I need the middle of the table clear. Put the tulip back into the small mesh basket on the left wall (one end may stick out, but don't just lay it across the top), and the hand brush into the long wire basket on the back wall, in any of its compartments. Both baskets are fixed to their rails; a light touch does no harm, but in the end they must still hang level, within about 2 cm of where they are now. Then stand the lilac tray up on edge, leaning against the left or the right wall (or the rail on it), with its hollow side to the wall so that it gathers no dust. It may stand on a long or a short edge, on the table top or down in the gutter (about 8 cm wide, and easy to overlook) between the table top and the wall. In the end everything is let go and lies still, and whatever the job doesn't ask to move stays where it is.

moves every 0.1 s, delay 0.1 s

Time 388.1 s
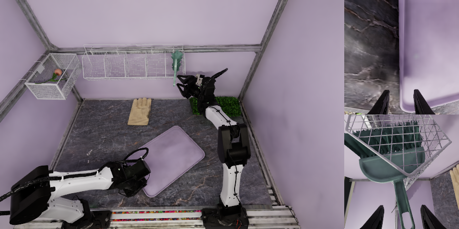C551 R509646426427498569496600499053 L463719312517597516578477559033

R516480456507497497500 L502507505501502497500
R515482454508497494500 L503509504
R514489453509497492500 L504509503
R512496455507497492500 L504508504
R511500454508497489500 L505504504
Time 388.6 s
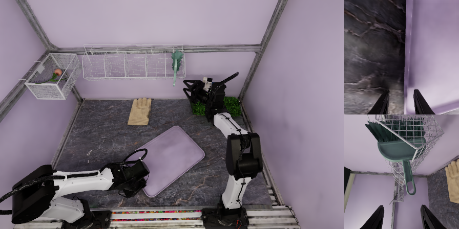C551 R516643412426498567502600505053 L463723312518597515578476558033

R509502453510496486500 L505501504
R506502461507497488500 L504499504
R504506463508496485500 L503500503
R503511464508496482500 L502500503
R502519463508496479500 L502500503
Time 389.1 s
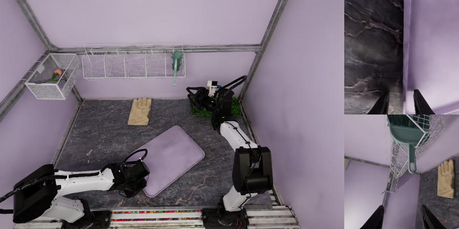C551 R520643398424501564517597519053 L463724312519597516578475558033

R501520464509496477500 L502500503
R500521465510495476500 L501500502
R501523466509495475500
R501525465509495475500 L501500500500500500467
R501526464509495475500 L500500500500500500467
